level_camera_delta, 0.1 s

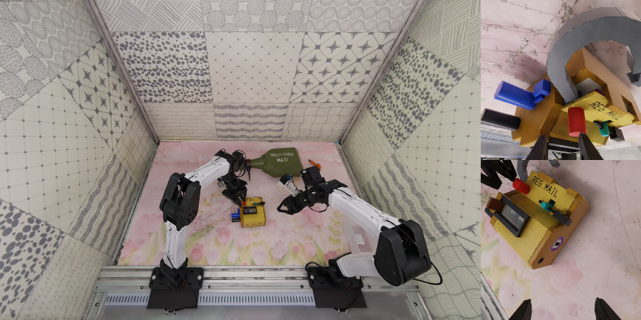R 184 763 371, -59 80 10, 68 42 60, 52. L 4 793 411, 33 90 -28, 67 -2 74, 28. Camera 882, 0 77 63, 100 0 0

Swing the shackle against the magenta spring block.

R477499507515476494501 L484495513529507499501
